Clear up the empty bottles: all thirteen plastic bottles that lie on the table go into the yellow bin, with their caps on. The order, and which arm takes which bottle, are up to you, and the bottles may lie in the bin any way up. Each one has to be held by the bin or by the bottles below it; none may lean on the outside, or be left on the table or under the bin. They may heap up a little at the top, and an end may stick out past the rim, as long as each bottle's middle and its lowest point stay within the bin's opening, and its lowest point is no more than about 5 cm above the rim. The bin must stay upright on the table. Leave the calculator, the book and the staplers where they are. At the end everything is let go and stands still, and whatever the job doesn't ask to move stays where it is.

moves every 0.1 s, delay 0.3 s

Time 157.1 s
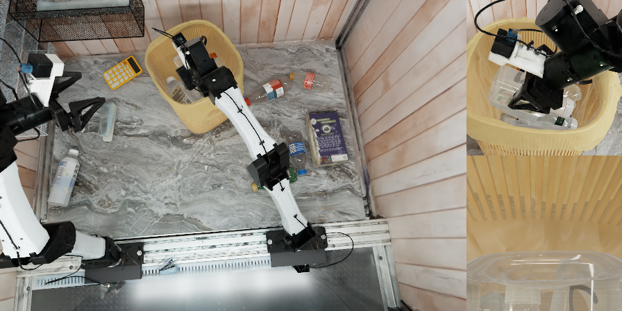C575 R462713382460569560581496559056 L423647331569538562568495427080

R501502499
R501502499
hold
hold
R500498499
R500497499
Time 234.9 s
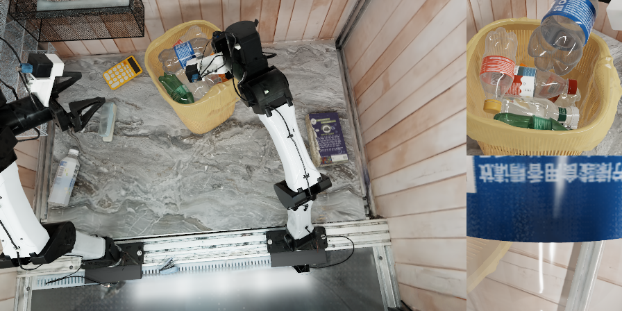C575 R486667372458548577469413538029 L423647331569538562568495427080

R495525505499493489490
R496524505498494490490
R496522506499495491490
R497520506499496492490
R497516505499496494490
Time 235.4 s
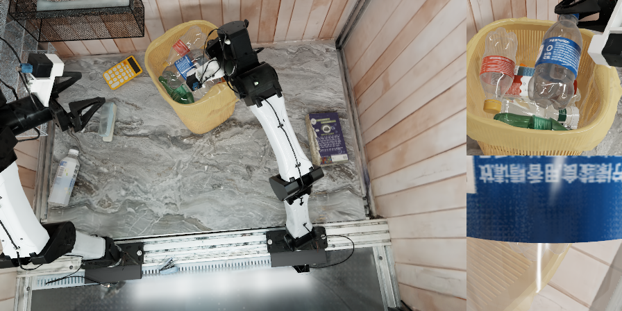C575 R484678374458557571454419537029 L423647331569538562568495427080

R498513504499497495490
R498512503499497495490
R497510503500497496490
R498506503501498497490
R498505503501498497490
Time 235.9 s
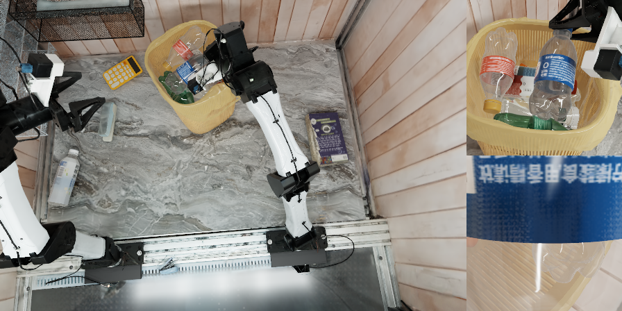C575 R483685375459563567446425538029 L423647331569538562568495427080

R498508504500498497490
R497509504500498497490
R498508504500498497490
R498504503
R499501502
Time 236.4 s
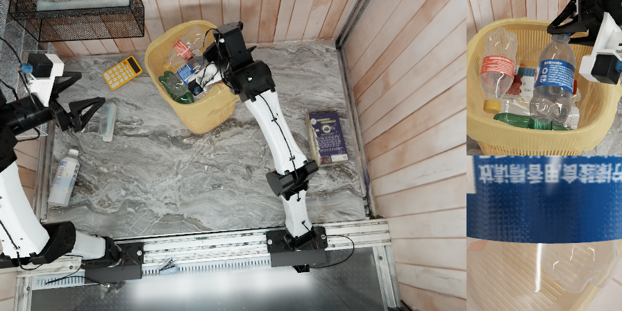C575 R483687376460564566444426538029 L423647331569538562568495427080

hold
hold
hold
hold
hold
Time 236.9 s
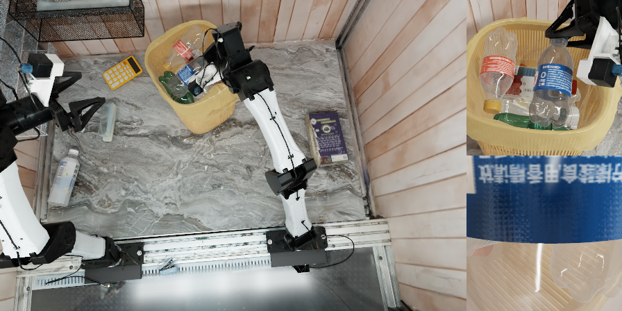C575 R482689376460565565443427538029 L423647331569538562568495427080

hold
hold
hold
hold
R500500500500500500519 L493509497498498502511
